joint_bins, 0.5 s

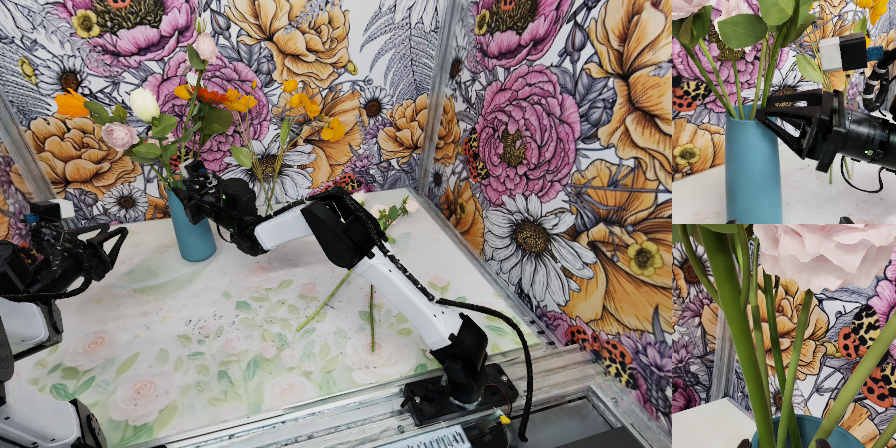R joints 43 148 112 48 -2 -8, 518 183 229, 69 69 23, 67 -72 15, 29. L joints 22 74 21 61 56 -8, 338 286 244, 82 -57 8, -57 -82 2, 45. Camera -284 7 633, 80 -20 -57, -25 -97 0

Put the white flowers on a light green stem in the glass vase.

129 73 38 145 148 140 81 128 128 128 128 128 128 124
